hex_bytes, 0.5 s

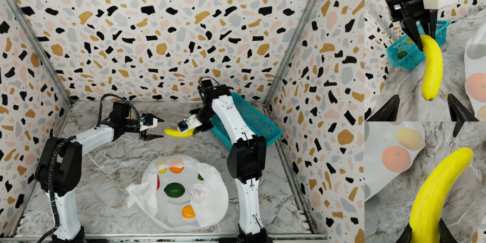R 53 721 541, -41 91 1, -50 -24 83, 29. L -80 717 547, 95 29 13, 0 41 -91, 65. Camera 888, 1 77 63, 100 -1 0

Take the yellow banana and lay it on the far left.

800800800800800800D538088319A0766847838526
